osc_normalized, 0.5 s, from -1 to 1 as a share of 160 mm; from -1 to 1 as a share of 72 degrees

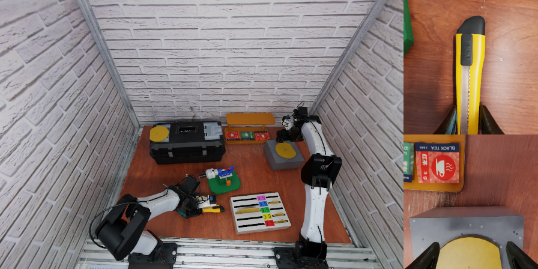R 551 -367 112, 32 4 -95, 11 -99 0, 78. L 182 108 16, 4 -45 -89, -99 -11 1, 26. Camera -91 82 894, 65 3 -76, 3 -100 -2

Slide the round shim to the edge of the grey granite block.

[0.000, 0.003, -0.003, 0.000, 0.000, 0.000, -0.75, 0.002, 0.002, -0.001, 0.000, 0.000, 0.000, 1.00]
